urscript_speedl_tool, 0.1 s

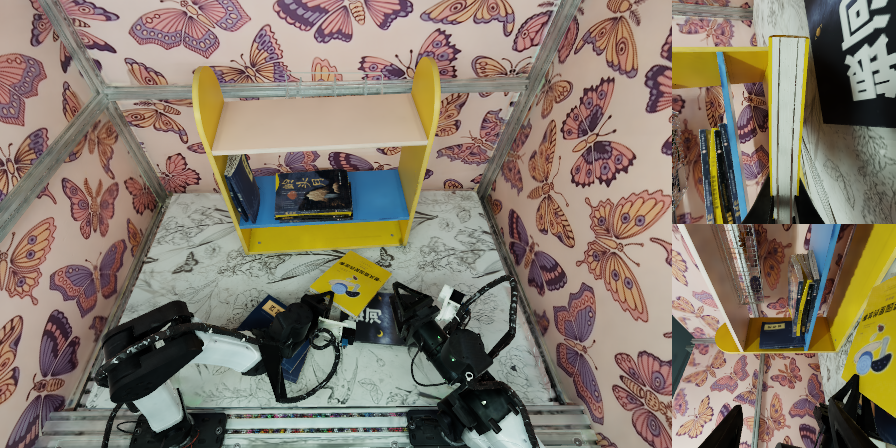R 118 654 344, -51 0 86, 0 100 0, 60. L -29 787 409, 50 34 79, -19 94 -28, 12. Camera 882, -1 77 64, 100 1 0

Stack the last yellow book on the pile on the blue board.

speedl(in_tool([0.000, 0.000, 0.000, 0.00, 0.00, 0.00]), a=5) # right
rq_move(91) # right
speedl(in_tool([-0.005, -0.057, -0.110, 0.18, 0.57, 0.10]), a=5) # left
rq_move(255) # left
